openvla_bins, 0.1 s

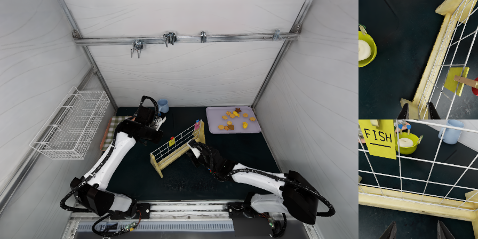R 64 177 814, -58 -20 79, 70 -61 36, 41. L -106 88 770, 31 23 92, 86 35 -38, 19. Camera 895, -2 -64 -77

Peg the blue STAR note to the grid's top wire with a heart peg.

138 133 131 117 136 115 110 121 128 136 128 118 112 52
